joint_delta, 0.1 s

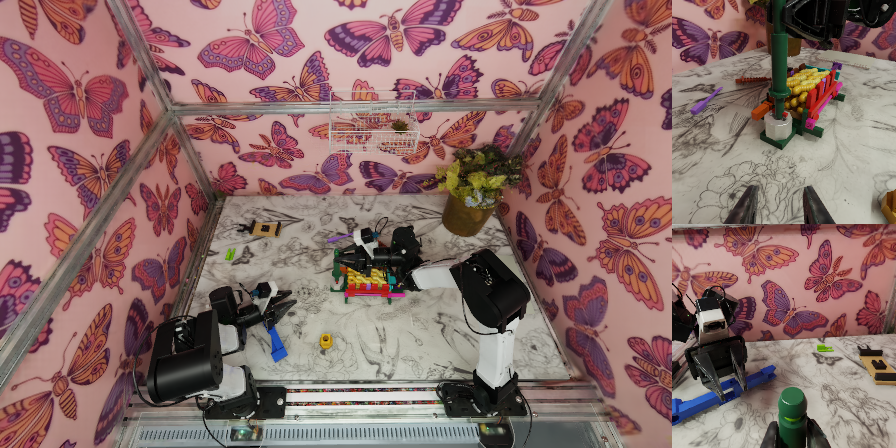R joints 31 114 56 57 -58 -1, 331 60 182, 2 100 0, 100 -2 -2, 13. L joints 16 84 8 41 73 32, 246 204 97, 49 -86 -16, -86 -50 1, 32. Camera -120 61 885, 63 1 -78, -1 -100 -2

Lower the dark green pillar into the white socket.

R501510496520506500487 L500500500500500500499
